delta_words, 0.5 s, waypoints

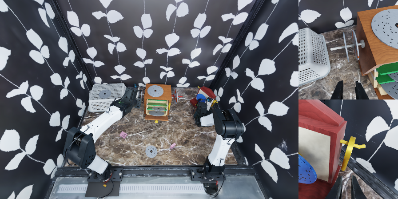R 485 759 557, 75 24 61, 65 -21 -73, 17. L -83 638 531, 15 62 77, 97 5 -23, 20. Camera 856, 1 77 64, 100 -1 0

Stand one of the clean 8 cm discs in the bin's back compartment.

R left 2 up 5 near 11 cw 1 close 1 L left 11 up 5 away 29 tipnear 2 ccw 9 tipright 3 open 1
